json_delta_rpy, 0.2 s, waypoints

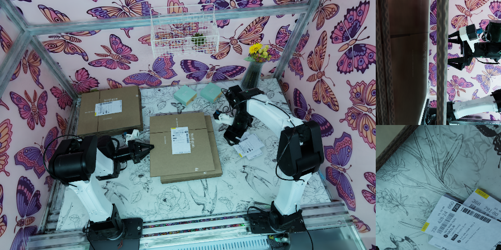R 338 -192 100, -4 1 -100, 80 -60 -4, 94. L 301 172 95, 25 -97 -5, 5 -4 100, 6. Camera -82 12 876, 53 0 -85, -4 -100 -3

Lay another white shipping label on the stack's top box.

{"right": {"position": {"x": -1.5, "y": -23.8, "z": 3.2}, "rotation": {"roll": 0.0, "pitch": -0.8, "yaw": 15.5}, "grip": 1.00}, "left": {"position": {"x": -1.1, "y": 0.0, "z": 26.9}, "rotation": {"roll": -0.1, "pitch": -1.0, "yaw": -0.3}, "grip": 0.00}}
